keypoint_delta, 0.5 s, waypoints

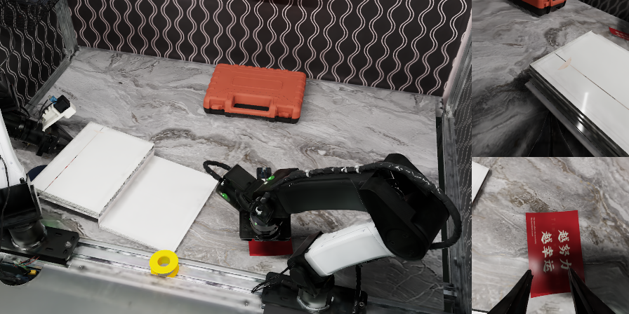R 59 901 707, 4 88 48, 100 -4 -2, 52. L -411 913 984, 81 57 14, 30 -20 -93, 0. Camera 938, 0 70 72, 100 0 0

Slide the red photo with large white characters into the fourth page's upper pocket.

R518512512491498496482502503 L500500500500500500500500500
